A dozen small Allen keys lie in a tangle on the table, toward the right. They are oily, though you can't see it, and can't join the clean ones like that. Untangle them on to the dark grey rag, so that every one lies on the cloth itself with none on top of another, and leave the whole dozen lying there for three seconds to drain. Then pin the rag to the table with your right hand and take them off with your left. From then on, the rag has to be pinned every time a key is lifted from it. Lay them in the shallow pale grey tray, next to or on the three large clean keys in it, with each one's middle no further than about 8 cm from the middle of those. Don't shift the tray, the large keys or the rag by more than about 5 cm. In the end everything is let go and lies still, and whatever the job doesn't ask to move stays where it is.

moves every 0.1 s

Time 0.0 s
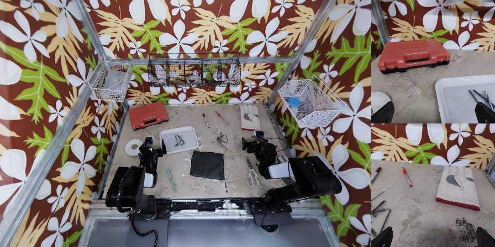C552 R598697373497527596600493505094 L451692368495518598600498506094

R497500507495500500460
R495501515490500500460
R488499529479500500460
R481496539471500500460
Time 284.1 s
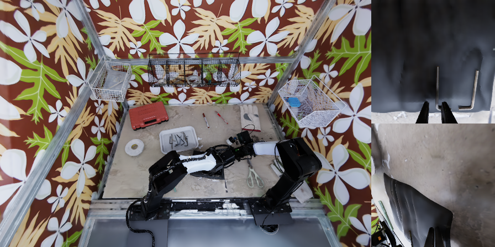C552 R554721351432573509572568490000 L532717329502598520599500486015

R506514498498501493500 L502519499498500503500
R506514498498501493500 L501519499497500503500
R506514498498501493500 L502516500498500502500
R506514498498501493500 L502513500
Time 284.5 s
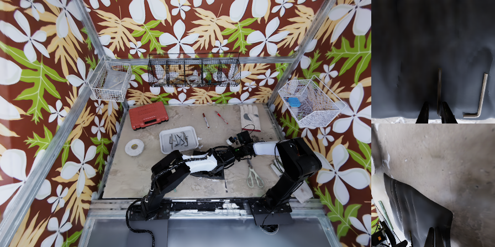C552 R554721351432573509572568490000 L532720329500598518599502486015

R506514498498501493500 L503510500
R506514498498501493500 L502509500
R506514498498501493500 L501509500
R506514498498501493500 L501510499
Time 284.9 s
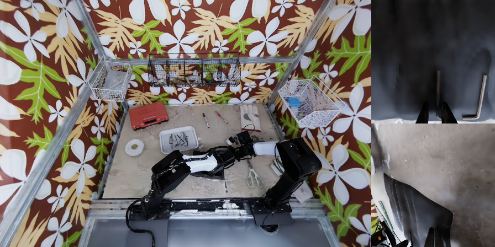C552 R554721351432573509572568490000 L532721329500598518599502486015

R506514498498501493500 L501508499
R506514498498501493500 L501505500
R506514497498501493500 L501504500
R506514497498501493500 L501503500
R506514497498501493500 L501503500
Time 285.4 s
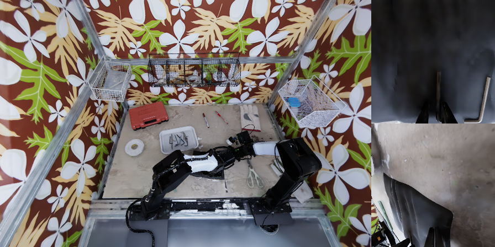C552 R554721351433573509573568490000 L532722329500598518599503486015

R506514497498501494500 L501503500499500500484
R506514497498501494500 L501503500499500500484
R506514497498501494500 L500503499499500501495
R506514497498501494500 L498503499
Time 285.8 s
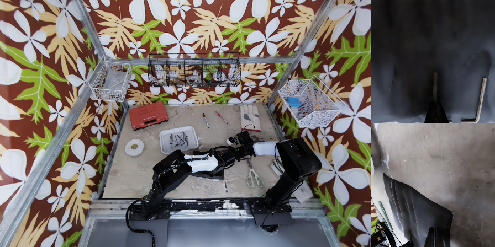C552 R554721351433573509573568490000 L533722330501598518599502486002

R506514497498501494500 L498503499
R506514497498501494500 L498503499
R506514497498501494500 L498503499
R506514497498501494500 L498503499
R506514497498501494500 L498503499
R506514497498501494500 L498503499
R507514497498501494500 L498503499
R506514497498501494500 L498503499
R507514497498501494500 L498503499
R507514497498501494500 L498503499
R507515497498501494500 L498497499500500500498
R507515497498501494500 L499491499500500499498
R507515497498501494500 L499479501502500497498
R507515497498501494500 L499467502503500494498
R507515496498501494500 L496458513505499492498
R507515497498501494500 L492449523507498491498
R507515497498501494500 L484457537507497493498
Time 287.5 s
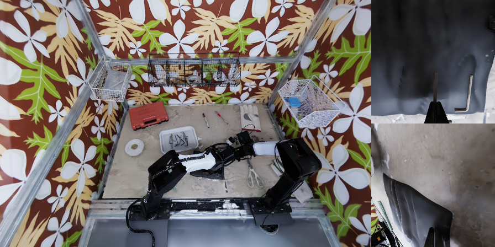C552 R554721351433573509573568491000 L532715333506598521599497488002

R507515497498501494500 L476467548506497496498
R507515497498501494500 L469476557505497498498
R507515497498501494500 L465479562504498499498
R506514497498501494500 L458481564504499499498
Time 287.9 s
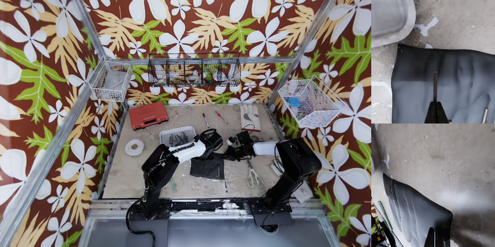C552 R554721351433573509573568491000 L521710351505597525600496496002

R507515497498501494500 L453486564503500500498
R507515497498501494500 L446491559502500502498
R507515497498501494500 L443491557502501502498
R507515497498501494500 L442490551502501501498
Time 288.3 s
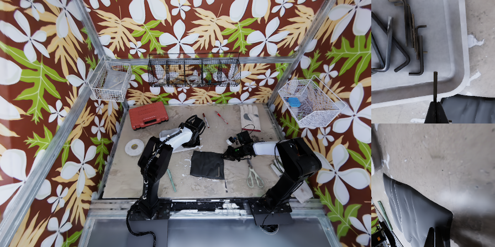C552 R554721351433573509573568491000 L505710369501597525600498503002

R507515497498501494500 L441489547502502500498
R507515497498501494500 L444493538501502500498
R507515497498501494500 L448497532500502501498
R507515497498501494500 L458503523499503501498
